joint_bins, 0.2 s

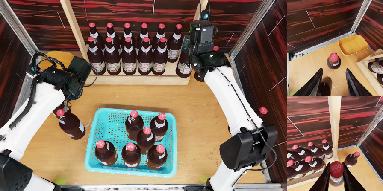R joints 14 106 106 -28 24 13, 541 -240 333, 87 -20 -44, -23 -97 -1, 29. L joints -21 96 90 -75 -51 -80, 350 308 255, 37 70 -61, 89 -45 2, 56. Camera -7 -12 867, 48 -4 -88, -1 -100 3

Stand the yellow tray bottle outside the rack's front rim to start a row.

128 128 127 129 128 127 0 128 130 129 128 127 126 152
